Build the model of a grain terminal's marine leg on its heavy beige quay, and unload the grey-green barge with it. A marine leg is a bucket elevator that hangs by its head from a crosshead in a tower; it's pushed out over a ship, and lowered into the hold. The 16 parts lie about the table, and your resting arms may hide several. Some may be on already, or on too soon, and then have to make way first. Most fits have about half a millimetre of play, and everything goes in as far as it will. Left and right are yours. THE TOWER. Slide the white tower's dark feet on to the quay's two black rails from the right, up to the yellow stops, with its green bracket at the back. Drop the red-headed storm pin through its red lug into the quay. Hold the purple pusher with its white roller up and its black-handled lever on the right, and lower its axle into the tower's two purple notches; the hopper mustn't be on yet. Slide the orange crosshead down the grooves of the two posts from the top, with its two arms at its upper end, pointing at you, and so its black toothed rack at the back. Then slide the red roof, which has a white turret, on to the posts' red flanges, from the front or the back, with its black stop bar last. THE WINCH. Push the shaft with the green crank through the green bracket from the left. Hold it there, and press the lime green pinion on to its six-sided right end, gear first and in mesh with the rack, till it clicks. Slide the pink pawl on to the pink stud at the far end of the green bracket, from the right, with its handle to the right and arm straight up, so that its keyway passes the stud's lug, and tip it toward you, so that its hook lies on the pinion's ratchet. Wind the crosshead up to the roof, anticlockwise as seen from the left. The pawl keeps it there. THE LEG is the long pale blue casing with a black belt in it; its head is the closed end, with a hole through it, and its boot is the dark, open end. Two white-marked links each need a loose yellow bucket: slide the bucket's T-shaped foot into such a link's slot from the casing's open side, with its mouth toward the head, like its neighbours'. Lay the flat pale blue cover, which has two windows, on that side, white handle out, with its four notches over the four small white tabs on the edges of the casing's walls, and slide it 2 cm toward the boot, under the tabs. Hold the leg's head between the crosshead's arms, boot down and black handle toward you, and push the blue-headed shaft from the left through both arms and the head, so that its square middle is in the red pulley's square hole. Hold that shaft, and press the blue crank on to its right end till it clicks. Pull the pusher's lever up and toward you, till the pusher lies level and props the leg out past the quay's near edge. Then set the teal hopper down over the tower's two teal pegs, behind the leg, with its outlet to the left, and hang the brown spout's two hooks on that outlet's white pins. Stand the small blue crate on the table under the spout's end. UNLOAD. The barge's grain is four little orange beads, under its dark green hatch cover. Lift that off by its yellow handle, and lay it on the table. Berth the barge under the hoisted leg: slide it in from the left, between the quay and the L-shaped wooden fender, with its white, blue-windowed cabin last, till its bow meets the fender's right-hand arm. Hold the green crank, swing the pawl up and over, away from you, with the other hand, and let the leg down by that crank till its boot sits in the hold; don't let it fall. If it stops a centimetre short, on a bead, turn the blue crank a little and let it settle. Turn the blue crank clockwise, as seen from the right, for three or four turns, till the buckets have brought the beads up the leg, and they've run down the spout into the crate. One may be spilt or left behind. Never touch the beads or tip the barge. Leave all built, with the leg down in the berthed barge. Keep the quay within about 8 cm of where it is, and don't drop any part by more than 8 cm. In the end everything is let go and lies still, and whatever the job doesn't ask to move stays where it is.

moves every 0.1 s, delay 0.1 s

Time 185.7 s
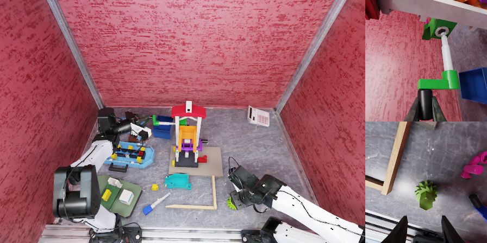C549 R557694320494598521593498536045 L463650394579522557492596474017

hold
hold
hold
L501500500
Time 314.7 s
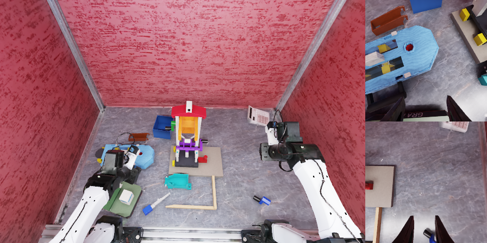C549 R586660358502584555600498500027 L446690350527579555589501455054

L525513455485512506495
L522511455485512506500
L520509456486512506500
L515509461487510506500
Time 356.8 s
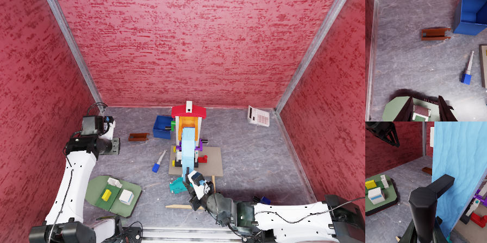C549 R504664324437524574575494566018 L426662362507584553600497492034

R494496506501498504490
R494496507501498504490
R494496507501499504490
R494496506501499504490
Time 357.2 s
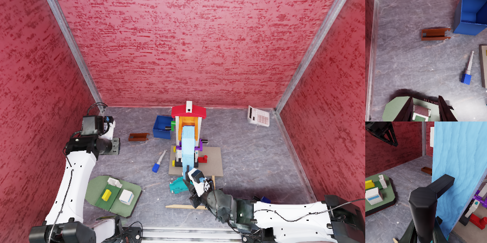C549 R504665327437525573574494566018 L426662362507584553600497492034

R494495506501499504490
R494495507501498504490
R494495507501498504490
R494495507501498505490
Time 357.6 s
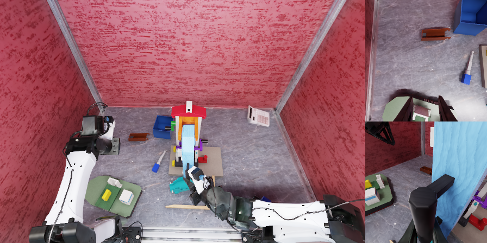C549 R504665329437525573574494567018 L426662362507584553600497492034

R494496508501499505490
R495495508501499505490
R495495508501499505490
R496495509501499505490
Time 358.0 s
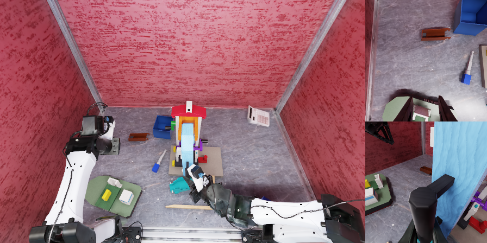C549 R504666331436525573574494567018 L426662362507584553600497492034

R496496509501500505490
R496496510501500505490
R496496510501500504490
R496495510501500504490
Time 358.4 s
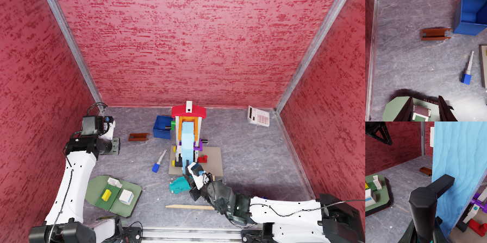C549 R504666333436525573574494567018 L426662362507584553600497492034

R496495510501500504490
R495494508500500505490
R495494506500500505490
R495492504500500505490
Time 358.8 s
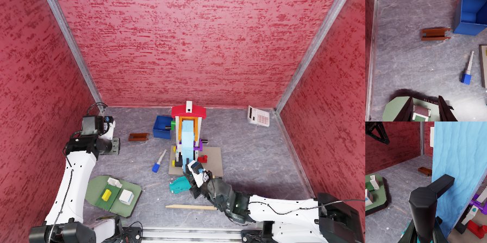C549 R504667336436525573574493567018 L426662362507584553600497492034

R494490502501500505490
R494490502501500506490
R494490502501500506490
R495489502501500506490
R495489501501500505490
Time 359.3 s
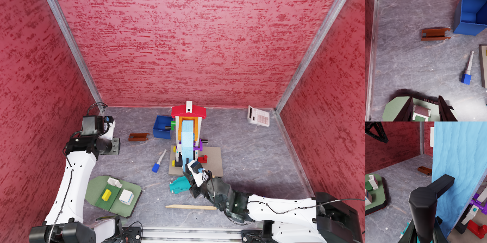C549 R504668336436525573574494567018 L426662362507584553600497492034

R496490501501499504490
R497492500501499503490
R497493500
R498495500
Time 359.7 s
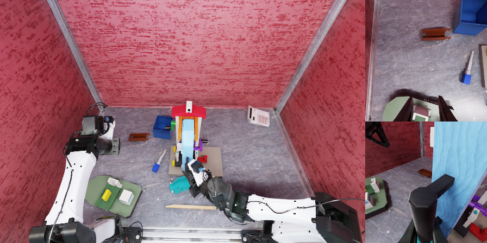C549 R504666336435523573574495567018 L426662362507584553600497492034

R499497500
R499497500
hold
hold
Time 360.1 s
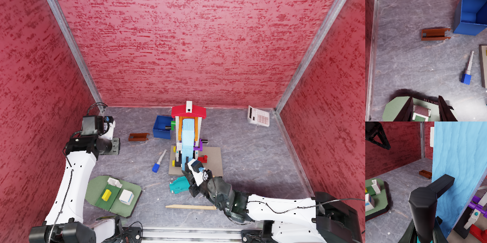C549 R503666336435522573574496567018 L426662362507584553600497492034

hold
hold
hold
L510512498500503500513
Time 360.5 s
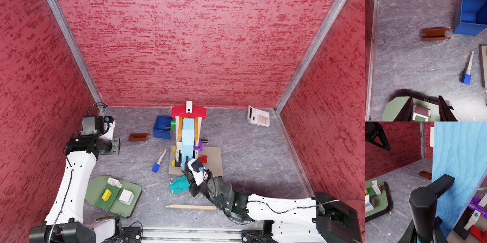C549 R503665336435522573574496567018 L426662362507584553600497492034

L520523497500505500513
L527532496501507500507
L518520500502504499500
L516517503504503499500
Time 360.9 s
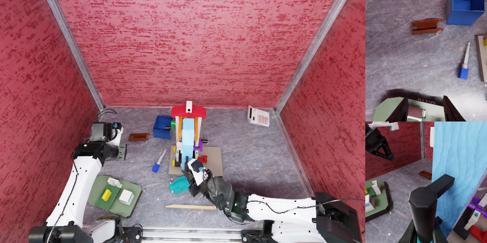C549 R503665336435522573574496567018 L431669360510586551599496486047

L519518505506504499500
L526527502505506499500
L519519503504504499500
L518516506505503499500
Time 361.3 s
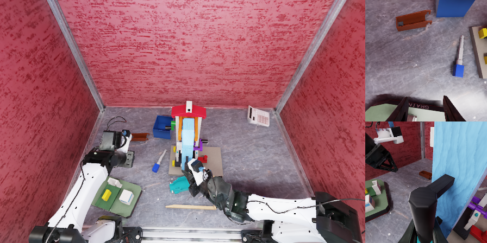C549 R503665336435522573574496567018 L438678358515585550598496479047

L520517507506503499500
L527526504505505499500
L519518504504503499500
L518517506505503499500
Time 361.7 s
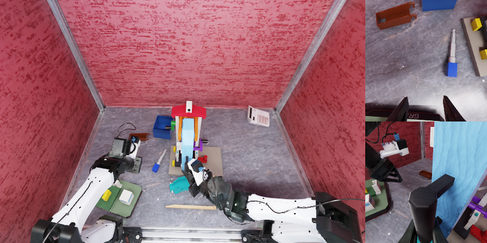C549 R503665336435522573574496567018 L447688357519585550595496471047

L520520507506503499500
L525527504504505499500
L519522504503503499500
L516516507504502499500
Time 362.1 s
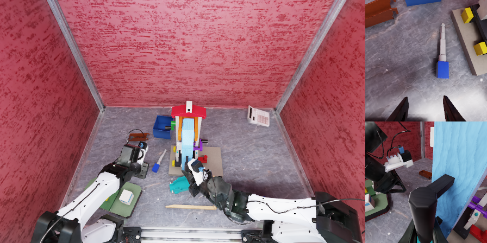C549 R503665336435522573574496567018 L453696356523583550593496464047

L514512508505501499500
L514513506504501499500
L511513505502501499500
L509510505
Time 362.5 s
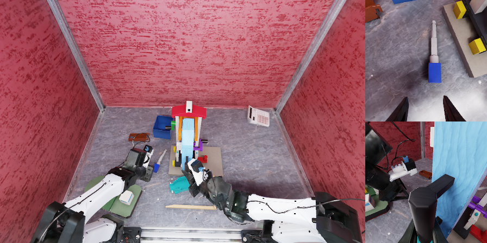C549 R503665336435522573574496567018 L458701356525582551592497460047

L508508505502500499500
L507508503
L506508503501500500500
L505508503
